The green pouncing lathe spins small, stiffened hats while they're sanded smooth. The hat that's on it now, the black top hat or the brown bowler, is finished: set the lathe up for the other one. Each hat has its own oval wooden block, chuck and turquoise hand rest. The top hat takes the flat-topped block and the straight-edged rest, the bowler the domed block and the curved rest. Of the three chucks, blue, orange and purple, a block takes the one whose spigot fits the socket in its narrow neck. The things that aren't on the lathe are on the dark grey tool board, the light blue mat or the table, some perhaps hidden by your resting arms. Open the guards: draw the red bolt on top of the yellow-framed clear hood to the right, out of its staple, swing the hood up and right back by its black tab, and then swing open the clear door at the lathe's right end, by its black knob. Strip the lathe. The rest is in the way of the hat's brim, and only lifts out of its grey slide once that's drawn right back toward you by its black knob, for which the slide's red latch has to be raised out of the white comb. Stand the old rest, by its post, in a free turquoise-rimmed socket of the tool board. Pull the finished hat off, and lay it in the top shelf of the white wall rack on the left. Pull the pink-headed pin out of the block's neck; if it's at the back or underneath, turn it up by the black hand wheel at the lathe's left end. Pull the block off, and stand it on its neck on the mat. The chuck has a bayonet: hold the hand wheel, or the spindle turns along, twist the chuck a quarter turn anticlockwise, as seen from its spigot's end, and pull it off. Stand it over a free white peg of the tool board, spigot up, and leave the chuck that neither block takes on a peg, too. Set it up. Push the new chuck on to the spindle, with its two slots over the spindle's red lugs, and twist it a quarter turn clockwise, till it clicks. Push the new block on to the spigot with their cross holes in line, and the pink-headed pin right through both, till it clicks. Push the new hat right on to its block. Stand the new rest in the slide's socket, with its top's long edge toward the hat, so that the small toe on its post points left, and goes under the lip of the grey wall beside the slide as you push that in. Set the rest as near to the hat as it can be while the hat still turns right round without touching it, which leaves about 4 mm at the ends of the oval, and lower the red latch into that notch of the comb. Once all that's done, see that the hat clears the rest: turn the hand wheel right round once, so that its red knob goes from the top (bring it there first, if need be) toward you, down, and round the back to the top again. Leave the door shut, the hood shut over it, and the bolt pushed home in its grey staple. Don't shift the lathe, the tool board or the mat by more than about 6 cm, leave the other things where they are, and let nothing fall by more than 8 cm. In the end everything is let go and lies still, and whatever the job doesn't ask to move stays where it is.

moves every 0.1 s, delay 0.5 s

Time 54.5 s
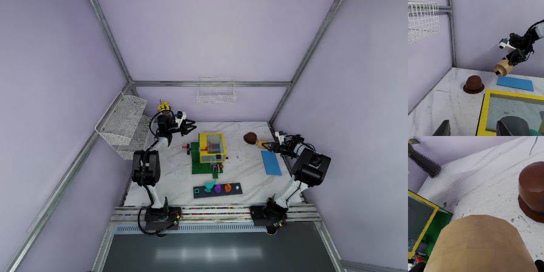C551 R607688384424533557562565544082 L489647392597499524524498403037

hold
R503501499498496493490
R506502497497492487490
R508503497497489481490
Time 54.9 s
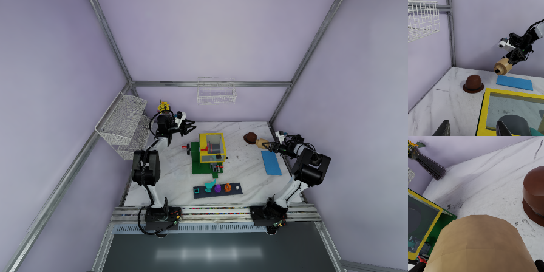C551 R607688384423531557560566546082 L489648392597499524524498403037

R507506491495488478490
R505509486493487477490
R505511485491486476490
R506511485491485475490
R506512485491484474490
